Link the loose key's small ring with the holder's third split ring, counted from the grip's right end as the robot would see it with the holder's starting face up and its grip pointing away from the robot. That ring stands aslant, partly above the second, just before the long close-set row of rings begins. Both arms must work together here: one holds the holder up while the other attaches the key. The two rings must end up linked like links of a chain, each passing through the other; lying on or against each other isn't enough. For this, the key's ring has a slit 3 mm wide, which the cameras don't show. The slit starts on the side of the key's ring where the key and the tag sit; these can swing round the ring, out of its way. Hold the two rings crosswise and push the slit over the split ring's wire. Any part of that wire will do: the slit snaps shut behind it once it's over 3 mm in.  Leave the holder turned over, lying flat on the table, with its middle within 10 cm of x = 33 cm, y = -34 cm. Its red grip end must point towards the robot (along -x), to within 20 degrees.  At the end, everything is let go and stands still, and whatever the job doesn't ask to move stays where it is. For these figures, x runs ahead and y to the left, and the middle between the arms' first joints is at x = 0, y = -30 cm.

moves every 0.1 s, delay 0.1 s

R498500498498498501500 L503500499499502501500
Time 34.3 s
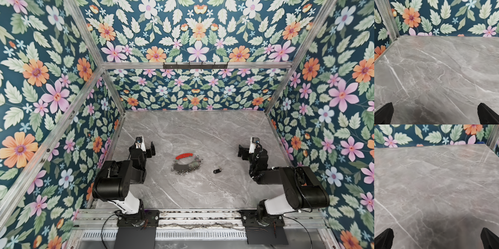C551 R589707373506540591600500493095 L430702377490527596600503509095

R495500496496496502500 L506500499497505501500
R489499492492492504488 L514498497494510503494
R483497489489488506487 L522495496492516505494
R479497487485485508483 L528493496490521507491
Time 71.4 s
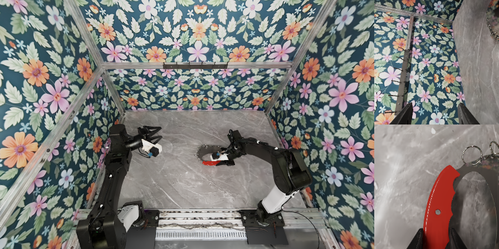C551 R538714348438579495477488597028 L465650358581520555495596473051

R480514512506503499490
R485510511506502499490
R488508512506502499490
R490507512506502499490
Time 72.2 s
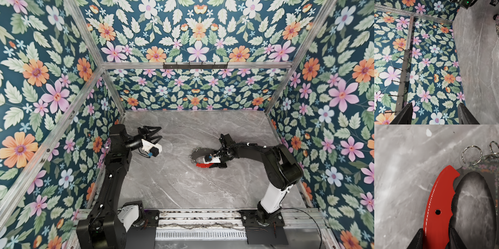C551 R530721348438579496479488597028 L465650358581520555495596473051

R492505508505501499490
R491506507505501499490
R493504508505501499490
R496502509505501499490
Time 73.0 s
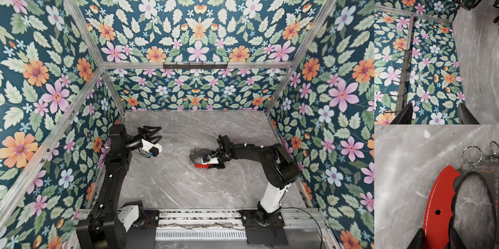C551 R527723348438579497479487597028 L465650358581520555495596473051

R499500507504501499490
R500500506
R500500504
R500500502
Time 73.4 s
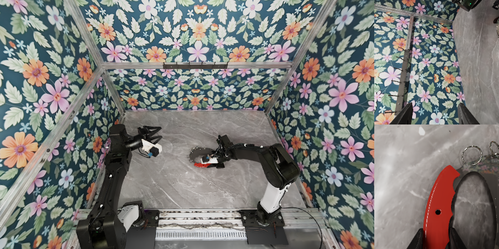C551 R527723350439579500480484597028 L465650358581520555495596473051

hold
hold
hold
R500499500500500500519
R500499500500500500519
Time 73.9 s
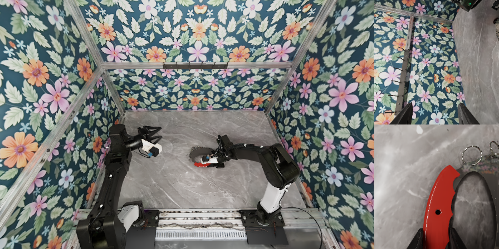C551 R527723350440580501480484597028 L465650358581520555495596473051

R500499499500500500517
R501501497
R501501497
R501501497
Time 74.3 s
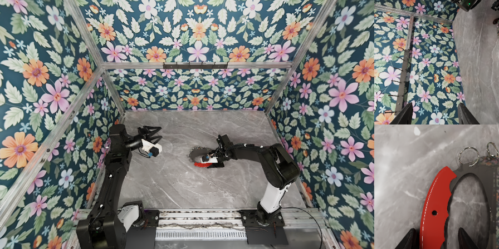C551 R527723351439579502480482596045 L465650358581520555495596473051

R503495498500500500500
R505489500502500501500
R509477503505500503500
R512466506509499504500
R515454508514499506500
R517449508517498507500
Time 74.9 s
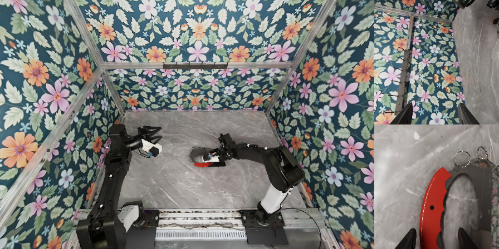C551 R529717352438578506481478596045 L465650358581520555495596473051

R518451504517498506500
R517453502516497506500
R513465499512497504500
R510474498510497503500
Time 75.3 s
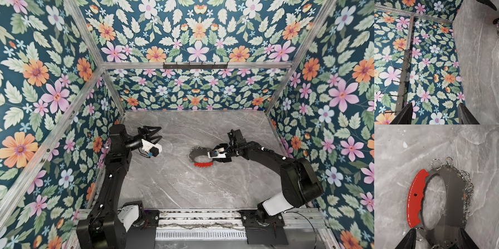C551 R534702355434572520484460590045 L465650358581520555495596473051

R505486497506497502500
R503493497503497502500
R502495498502498502500
R501496498502498502500
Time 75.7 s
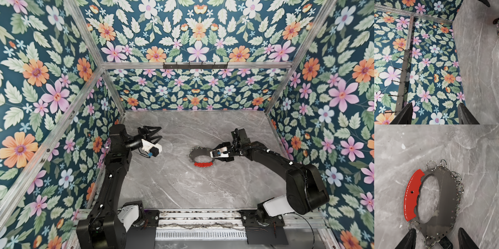C551 R536698354433571523483455588045 L465650358581520555495596473051

R501496499
R501495499502498502500
R500494500
R500495500
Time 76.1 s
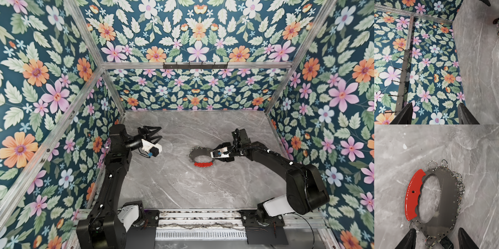C551 R536698354432570522482455588045 L465650358581520555495596473051

R499497499
hold
hold
hold
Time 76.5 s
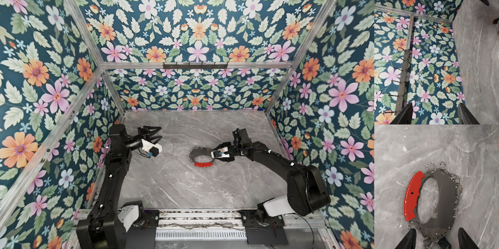C551 R536697354431569522482454587045 L465650358581520555495596473051

hold
hold
hold
hold
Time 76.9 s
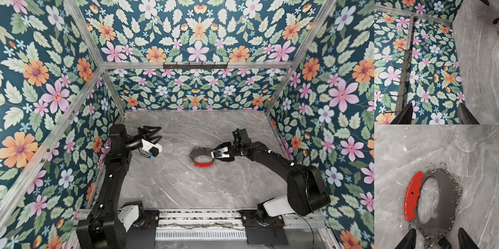C551 R536697354431569522482454587045 L465650358581520555495596473051

hold
hold
hold
hold
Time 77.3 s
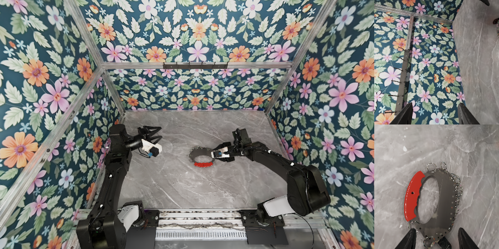C551 R536697354431569522482454587045 L465650358581520555495596473051

hold
hold
hold
hold
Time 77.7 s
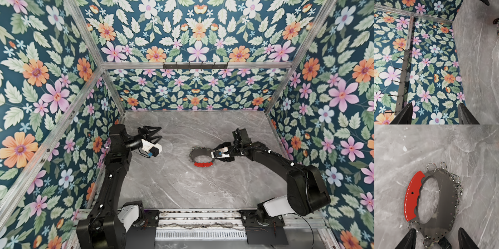C551 R536697354431569522482454587045 L465650358581520555495596473051

done
